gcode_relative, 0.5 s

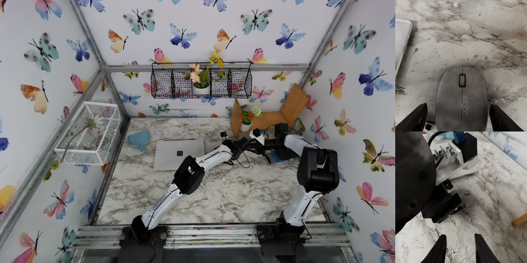R 405 -216 128, 27 83 -49, 95 -32 -2, 34. L 426 -88 44, 60 14 -79, 19 -98 -2, 75. Camera -119 65 884, 64 -1 -77, -1 -100 0

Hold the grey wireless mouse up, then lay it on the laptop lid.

T2 G91 G1 X-0.3 Y-0.4 Z-12.4 A-0.1 B0.0 C0.0 S75.7
